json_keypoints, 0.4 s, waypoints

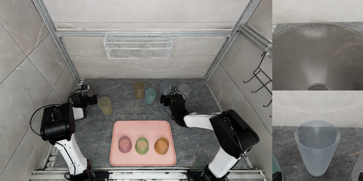R 470 -165 139, 95 1 -30, 1 -100 1, 92. L 510 398 80, 91 -5 -42, -5 -100 2, 77. Camera -46 64 800, 64 0 -77, 0 -100 0
{"right": {"points": [355.9, -165.6, 175.0, 469.9, -108.7, 138.8, 471.0, -221.0, 140.0]}, "left": {"points": [400.7, 404.9, 130.0, 507.1, 350.2, 80.8, 512.1, 446.8, 79.3]}}

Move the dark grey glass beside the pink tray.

{"right": {"points": [355.9, -165.6, 175.1, 470.0, -108.7, 138.9, 471.1, -221.0, 140.0]}, "left": {"points": [363.7, 403.2, 227.1, 470.5, 363.0, 180.7, 476.7, 417.8, 180.4]}}
